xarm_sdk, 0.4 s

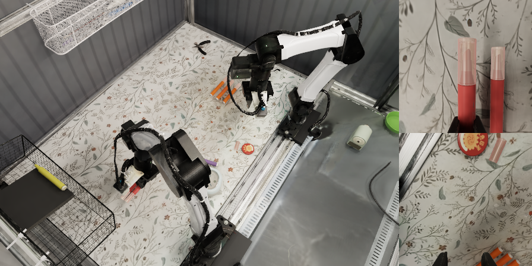R 142 -169 144, -3 7 -100, 78 62 2, 29. L 305 283 50, -2 35 -94, 100 0 -2, 14. Camera -95 497 998, 32 -44 -84, -81 -59 0
right.set_servo_cartesian([142.3, -169.2, 144.3, 178.9, -4.0, 128.7])
right.set_gripper_position(260)
left.set_servo_cartesian([305.2, 282.6, 50.4, -178.7, -20.4, 89.3])
left.set_gripper_position(123)

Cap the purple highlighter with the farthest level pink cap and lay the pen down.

right.set_servo_cartesian([143.2, -75.0, 73.4, 179.4, -19.6, 108.8])
right.set_gripper_position(233)
left.set_servo_cartesian([309.3, 279.0, 21.2, -179.3, -20.0, 89.4])
left.set_gripper_position(0)
